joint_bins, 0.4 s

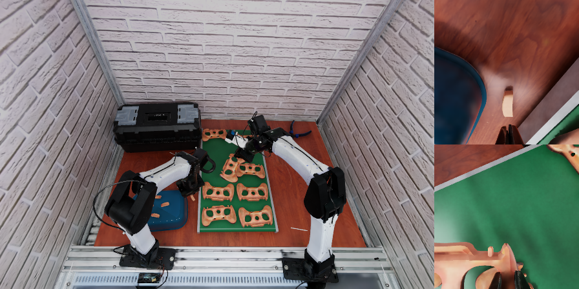R joints 29 117 104 -50 -20 -37, 412 -15 148, 20 51 -84, 94 -35 1, 12. L joints -26 96 64 -57 0 -61, 255 173 56, -1 0 -100, 56 -83 -1, 0. Camera -110 72 900, 60 1 -80, 6 -100 4

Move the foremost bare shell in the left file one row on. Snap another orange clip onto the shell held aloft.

128 128 128 128 128 128 0 126 133 117 143 128 126 0
